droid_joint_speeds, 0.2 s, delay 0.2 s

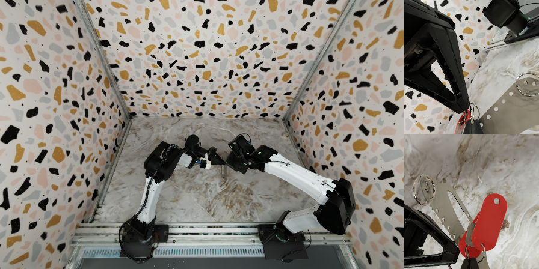R joints 42 82 68 -48 6 69, 268 -82 166, 41 24 -88, -38 -83 -40, 2. L joints -30 128 65 69 89 50, 282 -52 148, -48 -88 1, -50 27 -82, 2. Camera -144 77 874, 64 -3 -76, -1 -100 3

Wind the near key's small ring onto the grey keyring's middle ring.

[0.01, -0.02, 0.00, 0.00, 0.02, 0.02, 1.00, 0.00, 0.00, 0.00, 0.01, 0.00, 0.02, 1.00]
